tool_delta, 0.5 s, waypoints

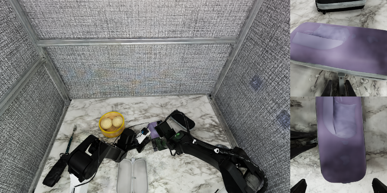R 102 792 393, -15 89 43, 95 2 31, 92. L 21 844 435, 75 45 47, 53 0 -85, 18. Camera 864, 0 72 69, 100 -1 0

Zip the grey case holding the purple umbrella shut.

R508504497498504501501 L500500500500500500501
